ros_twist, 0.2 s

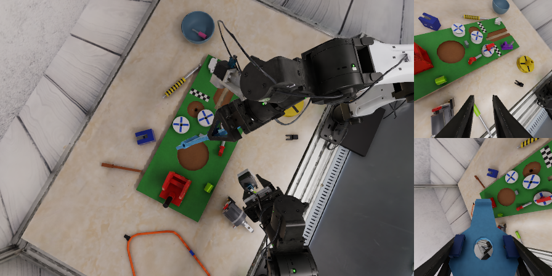R 324 -26 319, 40 53 -74, -38 -64 -67, 82. L 192 41 163, 49 -48 -73, -50 -84 22, 29. Camera 318 72 845, 6 -12 -99, -89 -46 0

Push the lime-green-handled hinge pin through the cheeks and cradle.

right_twist: {linear: {x: 0.000, y: 0.000, z: 0.000}, angular: {x: 0.00, y: 0.00, z: 0.00}}
right_gripper: {position: 0.040}
left_twist: {linear: {x: -0.070, y: 0.008, z: -0.062}, angular: {x: 0.29, y: 0.44, z: 0.47}}
left_gripper: {position: 0.029}
